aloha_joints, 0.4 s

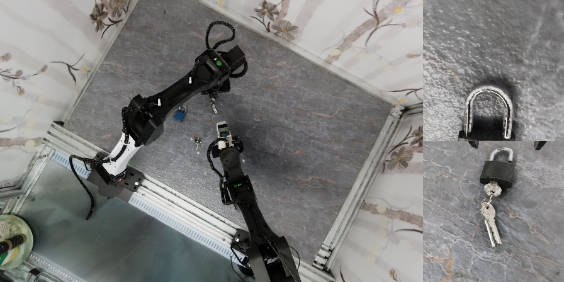R joints 47 105 45 28 5 3, 325 35 71, 63 57 -52, 67 -74 0, 0. L joints -21 142 128 -75 1 -59, 455 133 46, 2 0 -100, 60 -80 1, 53. Camera 234 31 920, 5 2 -100, 48 -87 1
[-0.361, 2.477, 2.240, -1.311, 0.022, -1.026, 0.56, 0.827, 1.828, 0.791, 0.497, 0.079, 0.049, 0.00]

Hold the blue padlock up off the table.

[-0.371, 2.173, 1.984, -1.332, -0.007, -0.824, 0.56, 0.827, 1.828, 0.791, 0.497, 0.079, 0.049, 0.00]
